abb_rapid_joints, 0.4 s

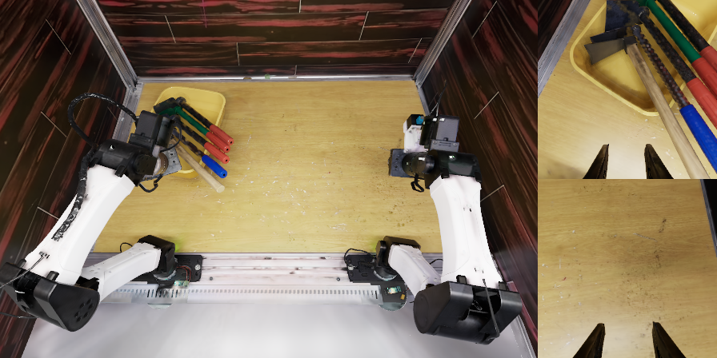R joints -9 51 51 -55 -3 -4, 236 -333 180, 56 -5 -83, -8 -100 0, 39. L joints -19 55 57 -64 -21 -34, 229 292 196, 53 21 -83, 35 -94 -1, 31. Camera -169 -1 829, 48 2 -88, 0 -100 -2
T_ROB_R: MoveAbsJ [-9.4,51.3,50.6,-54.6,-2.6,-3.6], vmax, fine, tool0;
T_ROB_R: g_MoveTo 39.5;
T_ROB_L: MoveAbsJ [-18.6,55.4,57.4,-64.0,-21.5,-33.9], vmax, fine, tool0;
T_ROB_L: g_MoveTo 31.0;

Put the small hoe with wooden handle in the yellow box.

Stop;
